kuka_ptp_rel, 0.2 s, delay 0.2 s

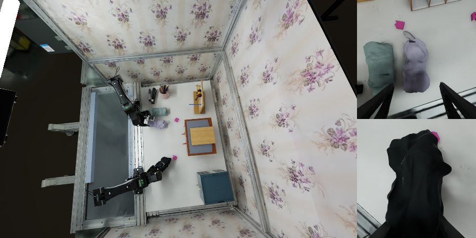R joints 10 51 24 -43 -13 -28, 173 -231 59, 31 28 -91, 66 -75 -1, 49. L joints -68 45 29 -51 -26 -47, 134 174 101, 55 -16 -82, -27 -96 1, 86. Camera 352 -168 1279, 3 27 -96, 99 -11 0

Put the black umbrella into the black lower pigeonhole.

R: PTP_REL {A1 8.27, A2 6.06, A3 2.59, A4 3.49, A5 5.67, A6 11.44}
R: GRIP(30.0)
L: GRIP(86.5)
